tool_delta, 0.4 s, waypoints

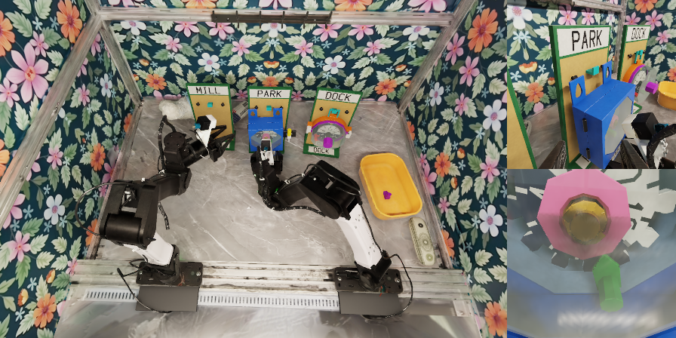R 46 921 622, 3 21 98, 100 -6 -2, 66. L -84 753 580, 79 2 61, 61 -1 -79, 41. Camera 990, 0 86 51, 100 0 0

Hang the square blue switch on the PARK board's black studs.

R510500500500505505459 L500500500500500500499
